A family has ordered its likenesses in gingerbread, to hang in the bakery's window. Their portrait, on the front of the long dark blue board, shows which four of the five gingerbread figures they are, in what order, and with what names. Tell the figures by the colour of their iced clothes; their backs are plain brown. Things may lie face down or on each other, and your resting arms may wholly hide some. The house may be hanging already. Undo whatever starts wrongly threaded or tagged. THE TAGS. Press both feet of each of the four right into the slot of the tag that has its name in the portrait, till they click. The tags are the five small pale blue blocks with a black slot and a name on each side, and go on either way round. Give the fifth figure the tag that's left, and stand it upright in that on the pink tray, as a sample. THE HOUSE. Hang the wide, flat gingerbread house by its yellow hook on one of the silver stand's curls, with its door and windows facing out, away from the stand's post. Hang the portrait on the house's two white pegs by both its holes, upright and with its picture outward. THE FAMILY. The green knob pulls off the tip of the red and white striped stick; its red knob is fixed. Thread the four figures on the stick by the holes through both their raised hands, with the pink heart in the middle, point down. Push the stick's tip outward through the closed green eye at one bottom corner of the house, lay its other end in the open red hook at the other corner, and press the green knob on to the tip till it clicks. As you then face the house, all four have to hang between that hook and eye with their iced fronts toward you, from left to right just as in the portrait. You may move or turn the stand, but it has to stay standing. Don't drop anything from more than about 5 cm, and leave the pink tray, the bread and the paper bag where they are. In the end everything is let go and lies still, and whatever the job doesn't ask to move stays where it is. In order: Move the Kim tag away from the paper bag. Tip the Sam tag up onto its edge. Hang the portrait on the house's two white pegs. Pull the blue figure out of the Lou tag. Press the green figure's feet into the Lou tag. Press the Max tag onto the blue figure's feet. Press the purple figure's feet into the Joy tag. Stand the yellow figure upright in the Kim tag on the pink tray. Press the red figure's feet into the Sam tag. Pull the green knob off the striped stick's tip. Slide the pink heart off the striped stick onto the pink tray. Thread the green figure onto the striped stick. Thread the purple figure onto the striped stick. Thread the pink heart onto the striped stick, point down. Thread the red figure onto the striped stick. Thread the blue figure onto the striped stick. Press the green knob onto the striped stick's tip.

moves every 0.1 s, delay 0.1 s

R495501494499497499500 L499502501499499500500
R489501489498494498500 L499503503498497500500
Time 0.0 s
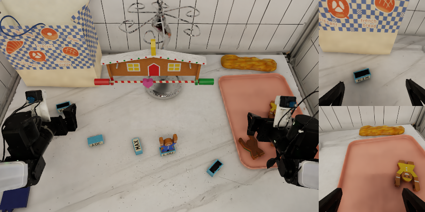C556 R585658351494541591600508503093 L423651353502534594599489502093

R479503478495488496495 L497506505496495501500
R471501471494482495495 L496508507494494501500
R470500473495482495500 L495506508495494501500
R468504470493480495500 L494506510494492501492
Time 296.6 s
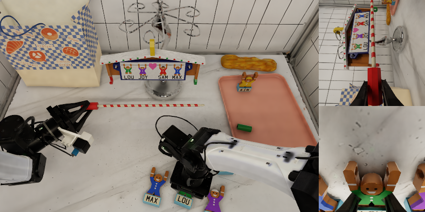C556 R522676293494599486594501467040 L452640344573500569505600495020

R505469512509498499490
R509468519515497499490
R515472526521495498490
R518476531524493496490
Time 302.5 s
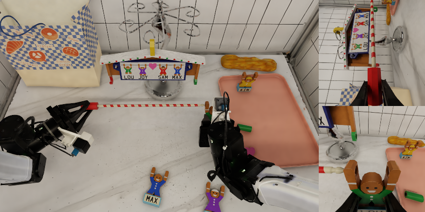C556 R541646342499536593600493503040 L452640344573500569505600495020

hold
R499499500
R498499500
R495499500
R492500501
R488501501
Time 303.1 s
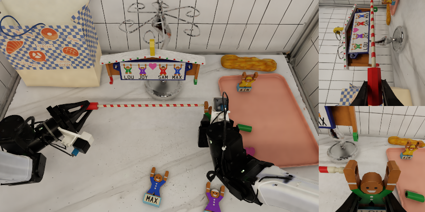C556 R540645342499535594600494504040 L452640344573500569505600495020

R486502501
R483501500
R483502500
R482502501
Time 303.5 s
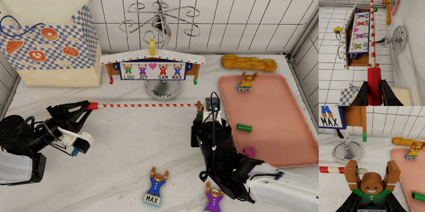C556 R534646342498535594600493505039 L452640344573500569505600495020

R482502501
R479502501
R477503500
R483503500
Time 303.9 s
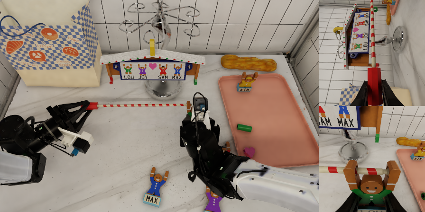C556 R526646342498535594600494505039 L452640344572500569505600495020

R486503500
R487502500
R485502500
R486502500
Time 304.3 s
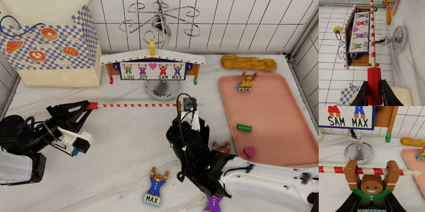C556 R519646342498535594600494505039 L452640344572500569505600495020

R490502500
R493502500
R493502500
R493502500
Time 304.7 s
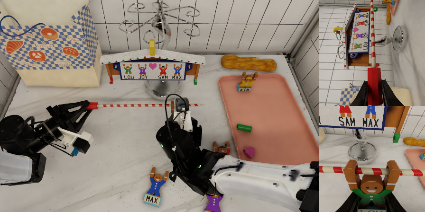C556 R516646342498535594600494504039 L452639344572500569505600495020

R492502500
R494502500
R497502501
hold
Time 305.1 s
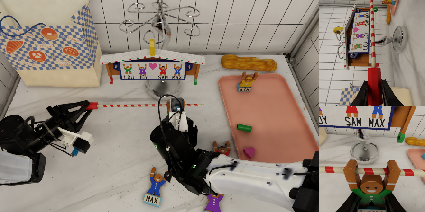C556 R513646342498535594600494504039 L452639344572500569505600495020

R501502501
R501502500
R501502500
R501502500
hold
